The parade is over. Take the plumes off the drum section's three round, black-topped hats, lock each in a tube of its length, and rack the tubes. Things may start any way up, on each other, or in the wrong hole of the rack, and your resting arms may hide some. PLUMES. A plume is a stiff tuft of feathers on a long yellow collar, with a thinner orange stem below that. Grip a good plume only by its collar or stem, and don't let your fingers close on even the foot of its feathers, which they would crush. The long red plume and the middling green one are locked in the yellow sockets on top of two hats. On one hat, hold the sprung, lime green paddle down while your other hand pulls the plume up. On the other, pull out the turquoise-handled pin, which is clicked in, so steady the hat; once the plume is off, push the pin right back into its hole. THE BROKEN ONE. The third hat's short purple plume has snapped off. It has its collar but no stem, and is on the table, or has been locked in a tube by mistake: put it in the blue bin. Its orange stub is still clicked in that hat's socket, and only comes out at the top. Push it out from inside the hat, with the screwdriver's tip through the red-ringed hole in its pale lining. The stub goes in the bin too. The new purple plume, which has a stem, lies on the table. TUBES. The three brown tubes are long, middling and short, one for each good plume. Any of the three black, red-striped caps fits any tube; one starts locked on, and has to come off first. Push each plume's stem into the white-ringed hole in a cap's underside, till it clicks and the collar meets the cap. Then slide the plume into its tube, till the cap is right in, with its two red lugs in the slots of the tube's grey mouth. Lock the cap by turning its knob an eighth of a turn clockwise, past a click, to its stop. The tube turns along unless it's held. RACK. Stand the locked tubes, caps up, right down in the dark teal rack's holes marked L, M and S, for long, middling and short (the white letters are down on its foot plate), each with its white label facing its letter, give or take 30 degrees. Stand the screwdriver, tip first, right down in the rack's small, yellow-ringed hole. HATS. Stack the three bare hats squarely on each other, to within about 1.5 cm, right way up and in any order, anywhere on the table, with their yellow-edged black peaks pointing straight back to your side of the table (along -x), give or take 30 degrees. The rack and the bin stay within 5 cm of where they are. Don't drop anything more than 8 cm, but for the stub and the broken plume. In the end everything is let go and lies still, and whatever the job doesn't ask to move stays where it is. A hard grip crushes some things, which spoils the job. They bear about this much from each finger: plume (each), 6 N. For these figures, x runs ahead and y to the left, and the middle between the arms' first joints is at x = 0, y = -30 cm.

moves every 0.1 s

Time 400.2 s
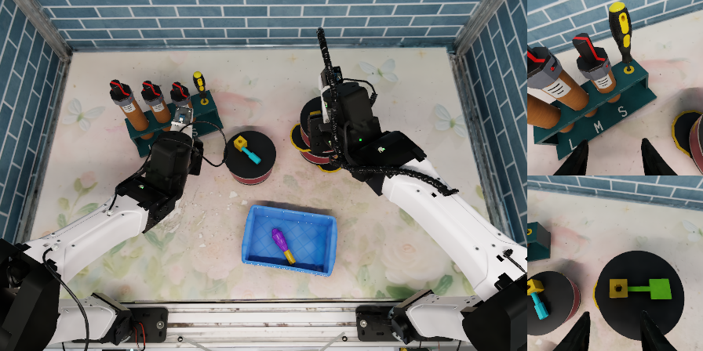C568 R528663348482570569597502523044 L454682349498556583597522487050

R504500500 L520480490485516499500
R503500500 L520478491487517500496
L522477491488517500500
L524478492488518501500
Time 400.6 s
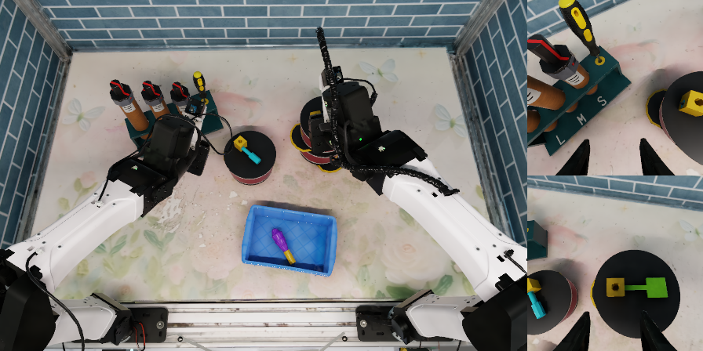C568 R528663348484570569597501522044 L460679346511571570593518468047

L526479493487518502500
L529482494486517503500
L530483494485516504500
L531484494484515505500
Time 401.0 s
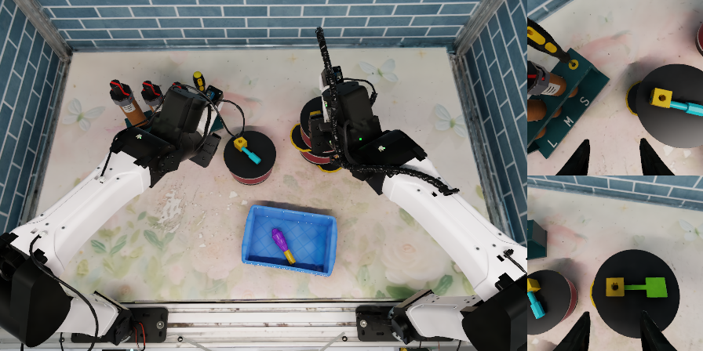C568 R528663348484571569598500522044 L468675345517583554587513452047

L531485494483515505500
L528489495483513506500
L523494495484511506500
L517497494487509505500
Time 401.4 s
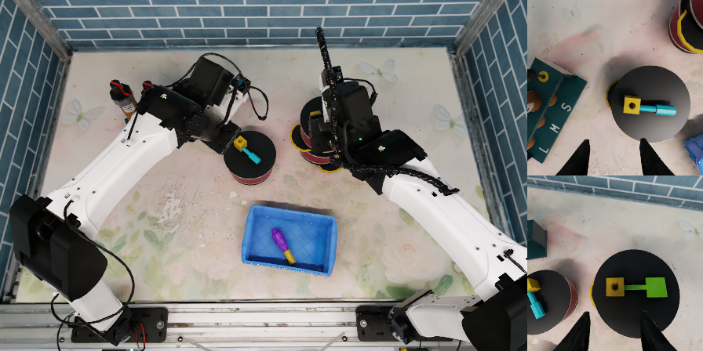C568 R528663348484571569598500522044 L478674346518592534580507440047

L511499494490508503500
L508498496493506502500
L508497500495505501500
L509496503497505500500
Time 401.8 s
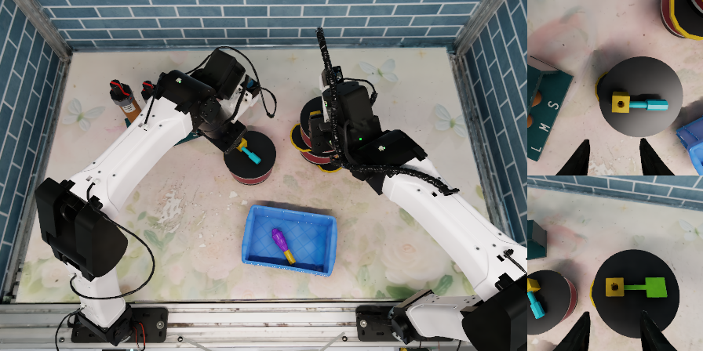C568 R528663348484571569598500522044 L480677345515596522576503436047

L510496504498505499500
L510496504498505499500
L509495505499504499500
L507493504501503498500
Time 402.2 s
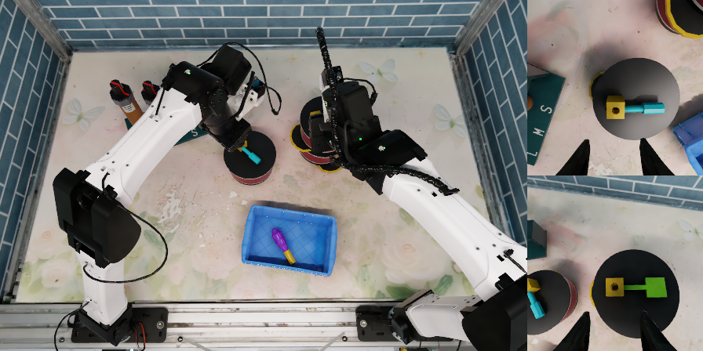C568 R528663348484571569598500522044 L482679346515598515575499433047

L505492503502503498500
L504490503504502498500
L505490505505502498500
L505490506505502498500
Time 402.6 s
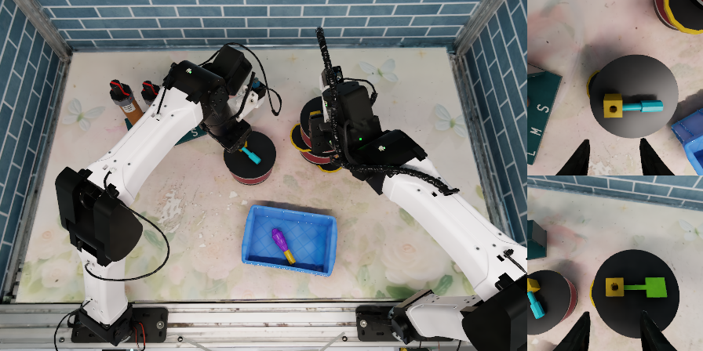C568 R528663348484571569598500522044 L482679345514598513574498433047

L505490506505502498500
L505490506505501498500
L504492505504501498500
L503493504503501498500
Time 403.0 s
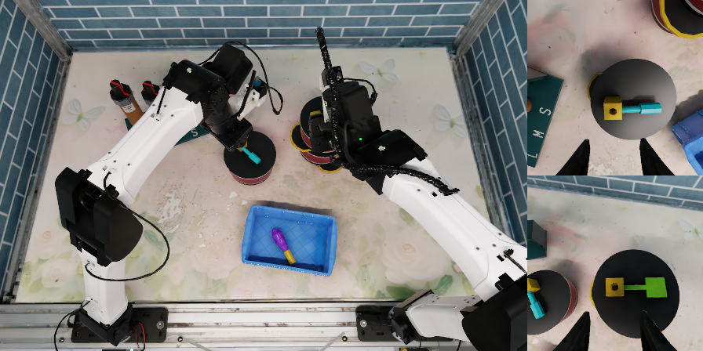C568 R528663348484571569598500522044 L483678346516598515573499432047

L502494503503500499500
L501494502
L500495501
L499496500
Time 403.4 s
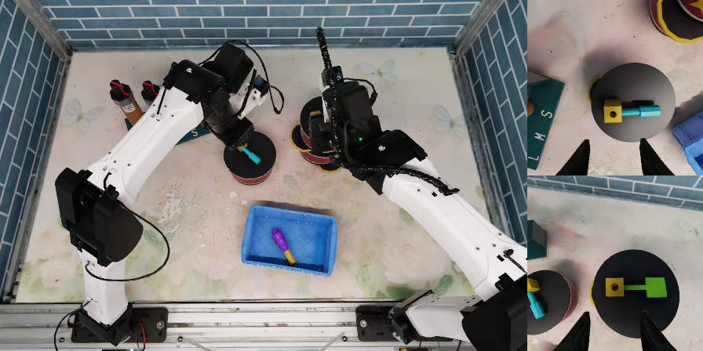C568 R528663348484571569598500522044 L483677346516597516573499431047

L498496500
L498496500
L498496500
L498497500
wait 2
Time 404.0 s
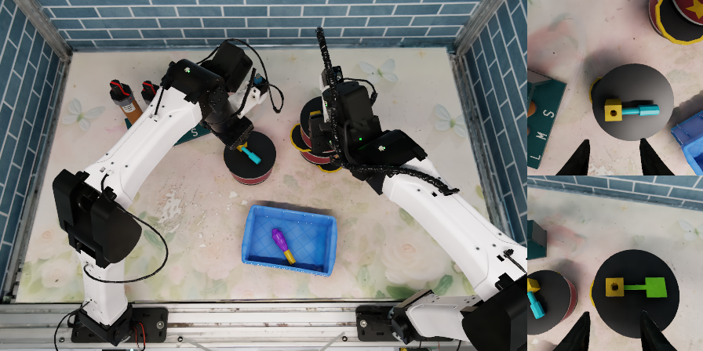C568 R528663348484571569598500522044 L483676346517597517573500431047

hold
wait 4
R498507506 L501511501
R497512512 L502519503
R497513512 L502519503
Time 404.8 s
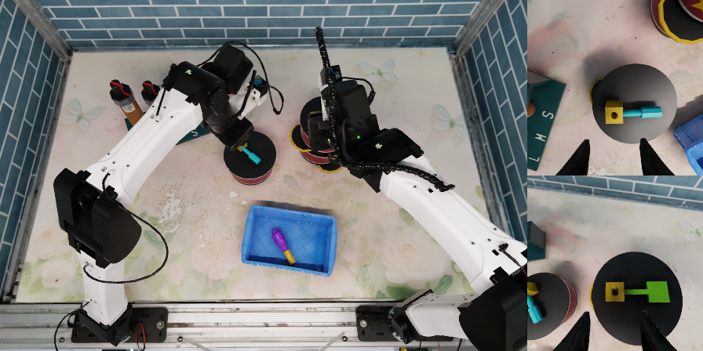C568 R528665350484571569598501522044 L483678347516597517573500431047

R497512512 L503520504
R496508510 L504519505
R497507510 L503522504499499500500
R497507509 L503521503
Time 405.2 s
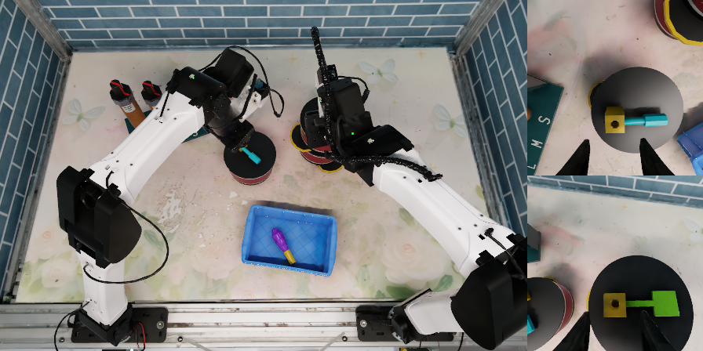C568 R527669353484571569598501521044 L484682348517597518573500432047

R498505507 L503518503
R498504507 L503519503
R498504506 L502521502
R498504506 L502523501
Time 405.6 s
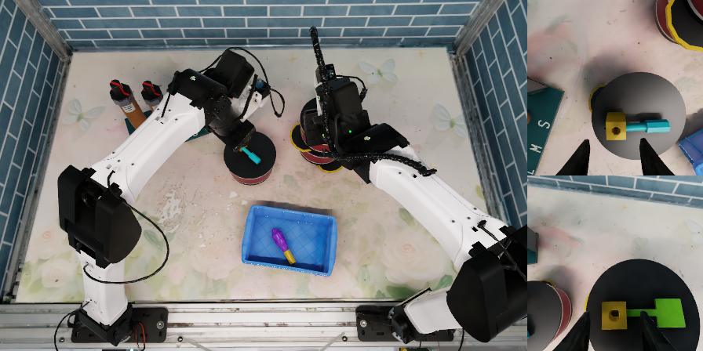C568 R527671355484571569598501521044 L484683349518596520573501432047

R498503505 L501523500497499501500
R498502505 L502522501497499501500
R498501504 L502521500497499502500
R498500503 L502519500497500502500
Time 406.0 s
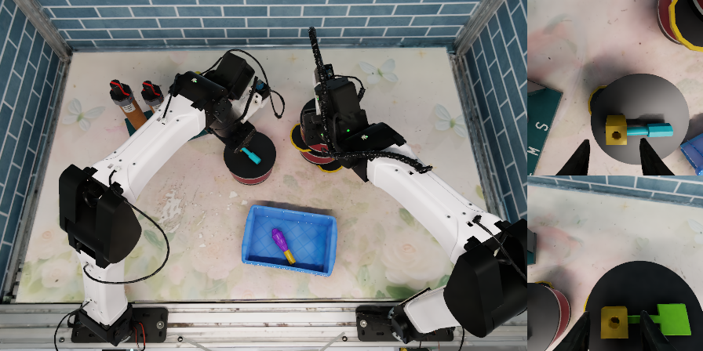C568 R527672356484571569598501522044 L484684349518596520574501432047

R499499502 L501519500497500502500
R499498502 L501519499496500502500
R499498502 L501520499496500502500
R499499501 L501520498496500502500
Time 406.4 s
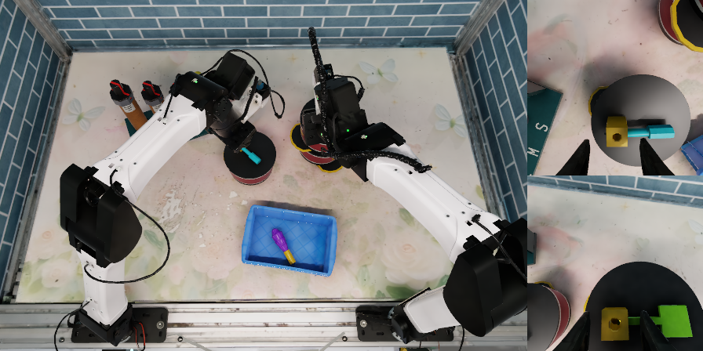C568 R527672356484571569598500522044 L484685349518596520574501432047

R499498501 L501518498497500502500
R499498501 L501512498
R500498501 L501505499
R500498501
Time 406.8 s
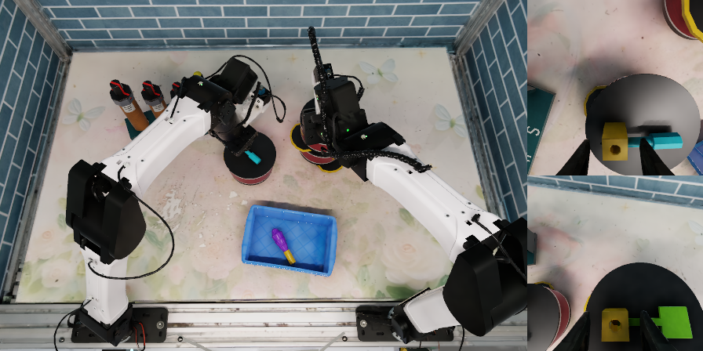C568 R526672357484571569598500522044 L485689349516597518574500432047

hold
R500499500500500500493 L500499500500500500493
R500500500500500500493 L500500500500500500493
R500501500500500500486 L500499500500500500486
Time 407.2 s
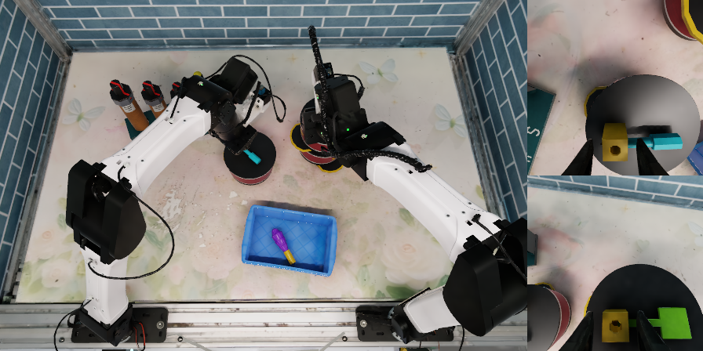C568 R526672357484571569598501522036 L485689349516597518574500432038

R500501500500500500486 L500500499500500500486
R500501500500500500486 L500500500500500500486
R500501500500500500486 L500500500500500500486
R500501499500500500487 L500500500500500500486
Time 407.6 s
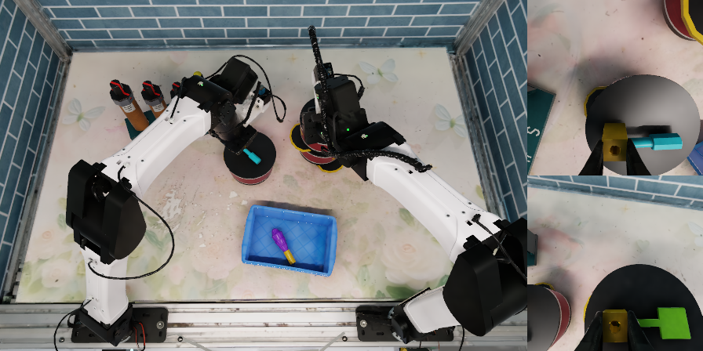C568 R526672357484570569598501522022 L485689349516597518574500432021

R500501499500500500487 L500500500500500500487
R500501499500500500493 L500499500500500500493
R500501499500500500493 L500500500500500500493
R500501499500500500493 L500500500500500500493
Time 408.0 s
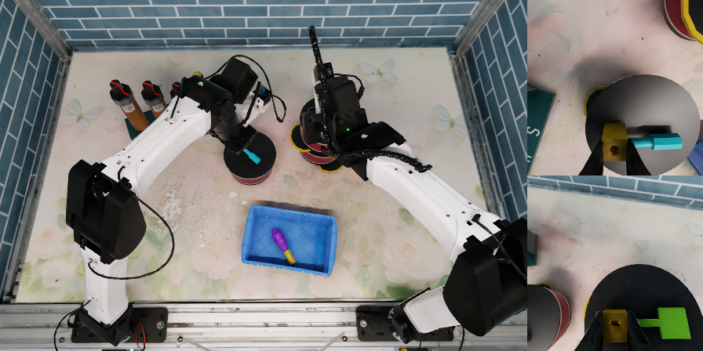C568 R526672357484570569598501522022 L485689349516597518574500432021

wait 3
R500491499 L500487500
R500482499 L500475500
R500472499 L494469494500493499490
R500463500 L489468488501485498490
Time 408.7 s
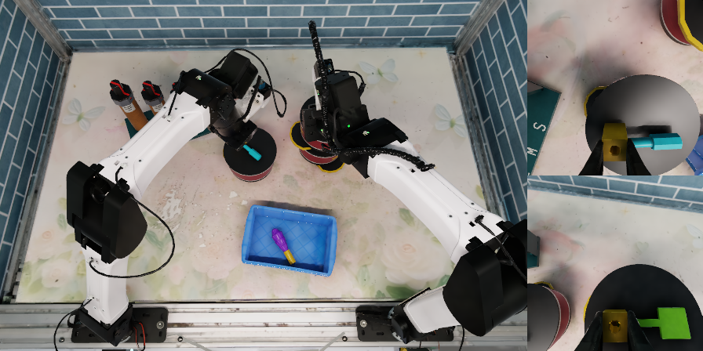C568 R526668358484570569598501522022 L485685349516597518576500435021

R501461499 L482472480500478497490
R502464496 L480467478502475496490
R504469492496492497490 L483463482504473495490
R504472489494484495490 L485466485505473494490
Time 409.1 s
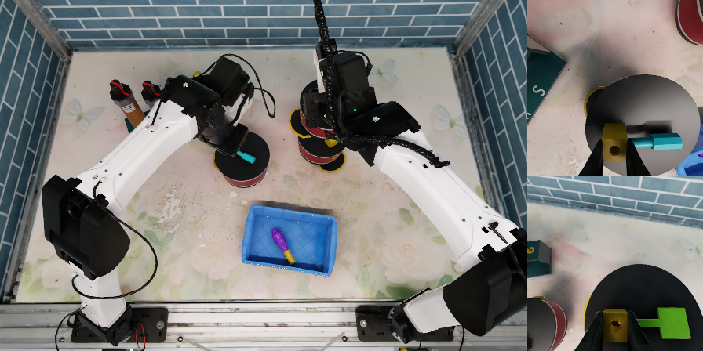C568 R525656359481569570597501525022 L479679342513597520589498454021

R506483486493478493490 L486473487504472495490
R505493482493474493490 L486478487503472495490
R503505476492471493490 L488480490503472495490
R502508473493469495490 L488481491503472496490
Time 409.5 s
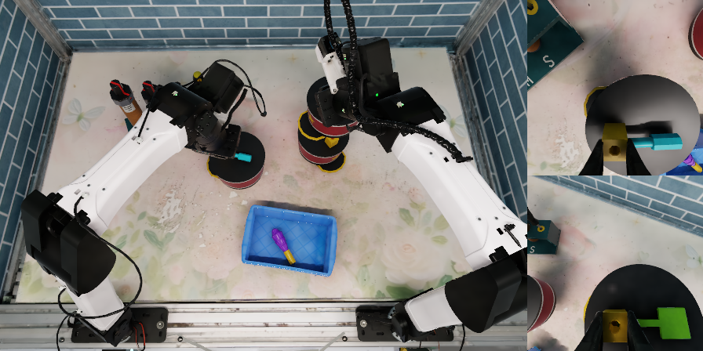C568 R529654356471574561589497545022 L476676338509597524598496478021

R501505473495468497490 L489482492503471496490
R501503472496468498490 L489483492502471497490
R501501470497467499490 L489485491501471498490
R501499468497467501490 L488486491501471499490
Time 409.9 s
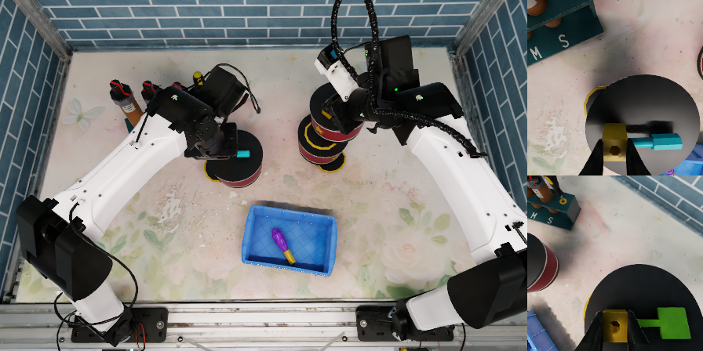C568 R531657352458577549573497568022 L474675336504597525600494505021

R503495468497467502490 L489486491502471500490
R504491467497467503490 L489486493502471501490
R505486467498466504490 L490486494502471501490
R505485466498466505490 L490487496502471501490
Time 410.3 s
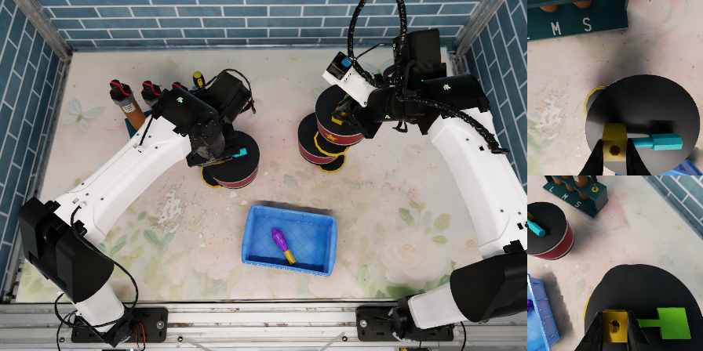C568 R535654347446576536552496585022 L473674334497597525595495531021

R504491465497466506490 L490491496501471502490
R501495463496466507490 L490497496500471502490
R492502466496466508490 L490499495499471503490
R484507469496467509490 L490499495499470503490
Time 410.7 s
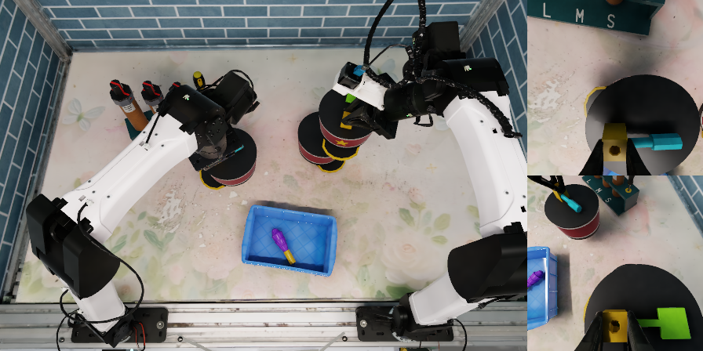C568 R537654343436574520525496597022 L472674333490597523583495556021

R484506473496476508490 L490498495500471502490
R488500477495485507490 L490499495500471502490
R491494480495491506490 L489501494499471502490
R492493482494494506490 L489502495499471502490
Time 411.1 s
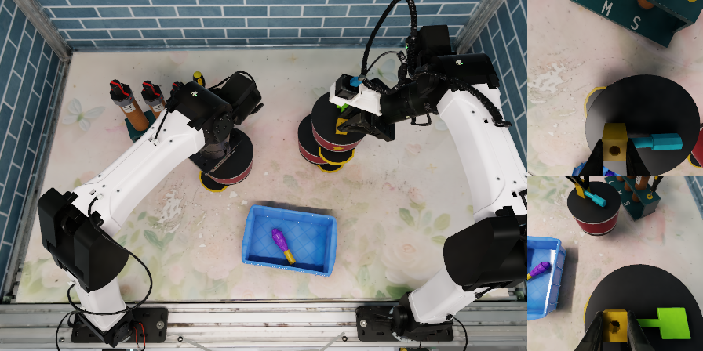C568 R535656341432573512511494599022 L471676333485597519565495576021

R493493483493496505490 L489504495498471502490
R494493484493497505490 L488505495498471502490
R495495486493498504490 L488507497498471502490
R496498489494499503490 L488510497497471502490
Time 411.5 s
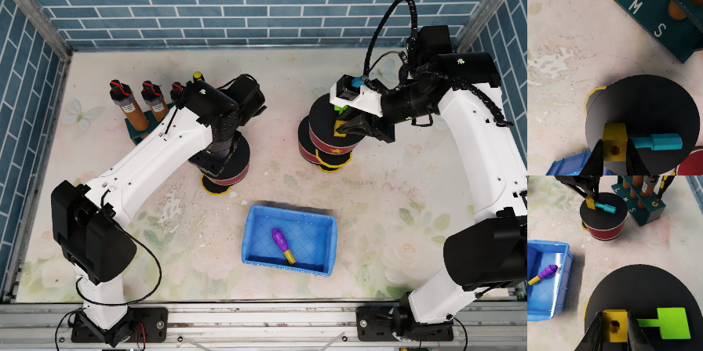C568 R534654339429570508508497600022 L471679332481597513543496590021

R498500492495500501490 L489512498497471502490
R499501496497500500490 L488513498497473502490
R500501498 L489509497497478502490
L491507496497486501490
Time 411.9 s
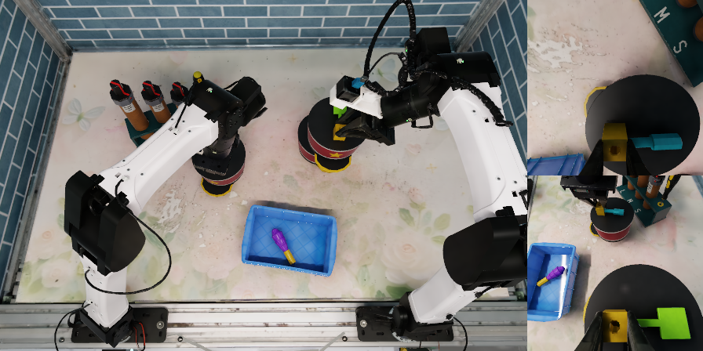C568 R534654337429570505508500600022 L469684333478597509521496598021

L492506495497492501490
L493506495497495501490
L492509494496497501490
L492510494496498501490
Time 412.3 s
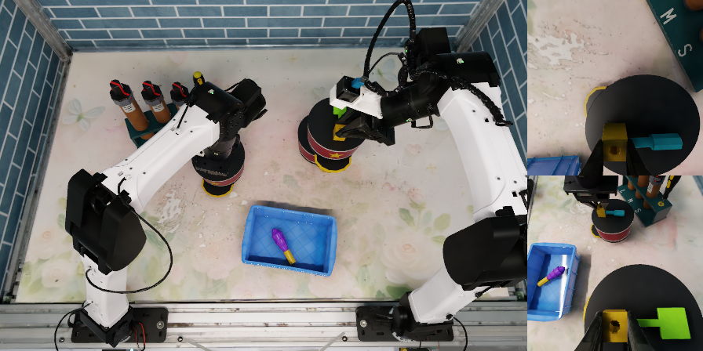C568 R534654337429570505508501600022 L469686333477597508517496598021

L493510495496498501490
L493507495497498501490
L493504496497498501490
L493503495496498501490
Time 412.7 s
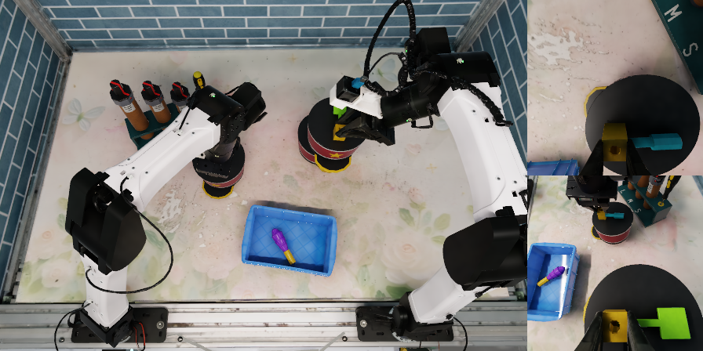C568 R534654337429570505508500600022 L469688333477597508517496598021

L493501495496498501490
L493501495496498501490
L492501495496499501490
L493501495496499501490
L494501494496500501490
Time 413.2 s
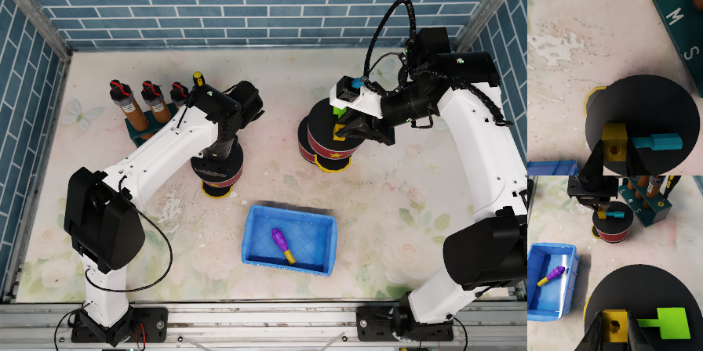C568 R534654337429570505508500600022 L468688333478597506515497599021

L496500494497500501490
L498500495
L499501497
hold
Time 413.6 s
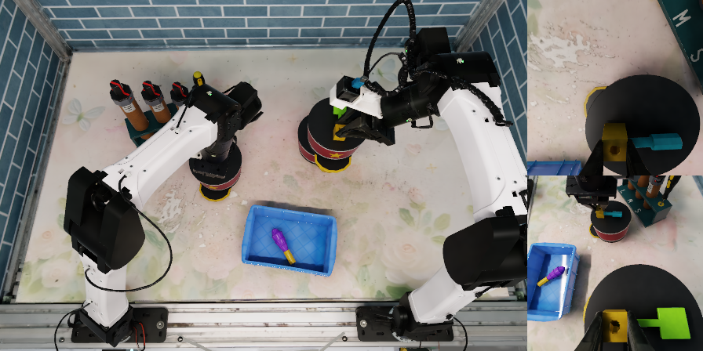C568 R534654337429570505508500600022 L467688332477597504515499599021

hold
hold
hold
L500499500500500500524
L500499500500500500524
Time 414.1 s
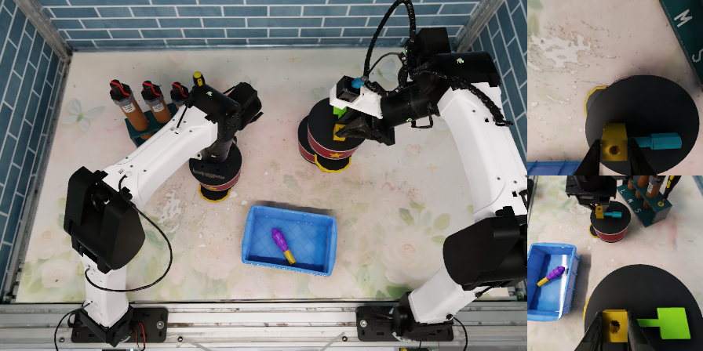C568 R534654337429570505508500600022 L467689332477597504515500599035

L500499500500500500517
hold
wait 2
L500495501
L499490501
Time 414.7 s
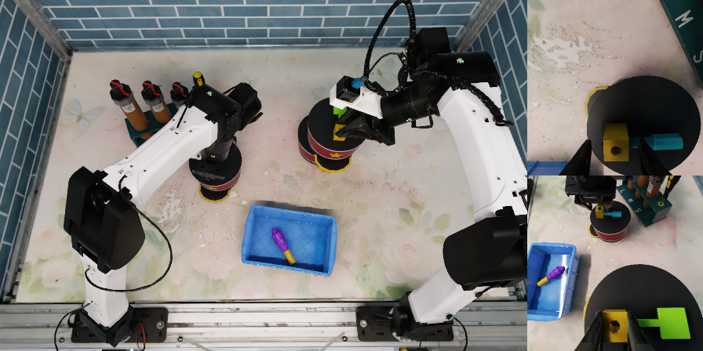C568 R534654337429570505508500600022 L467688331476597503515500599044

L497481502
L496473503
L493465503
L490459502
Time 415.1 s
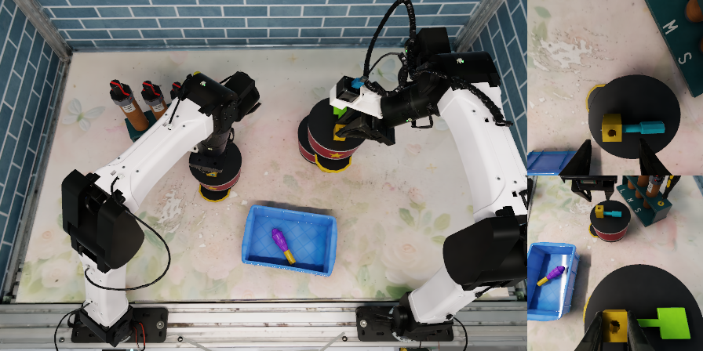C568 R534654337429570505508500600022 L467680333478597505514498599044

R485499498 L484467494502500500500
R470498496 L479478486503500499500
R458497494501500500490 L475486478503500499500
R469497494 L483484487506501497500
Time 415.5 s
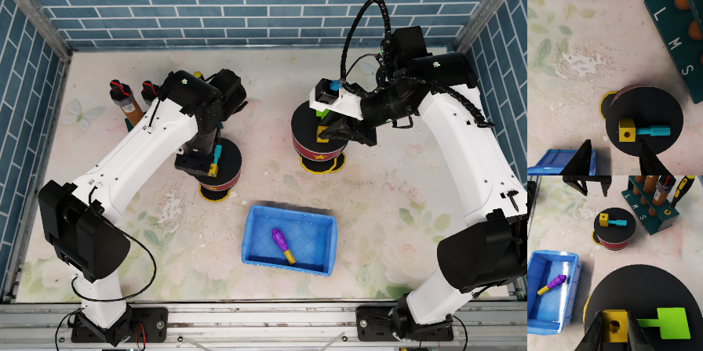C568 R523655336429571502504501600022 L460675327477597504514499599044

R473496495501503499490 L488485493510501494500
R471494495501504499490 L489491493511502493500
R465494494501504498490 L487495489511502492500
R471494494501503499490 L493493497510502493500
